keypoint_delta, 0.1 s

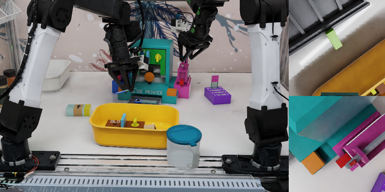R 146 299 1102, -25 90 35, 79 -1 61, 42. L -52 366 979, 22 94 -27, 73 -34 -59, 25. Camera 467, 0 37 93, 100 0 0

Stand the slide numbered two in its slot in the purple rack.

R473491486489492506471488512 L484496513540482507535487468
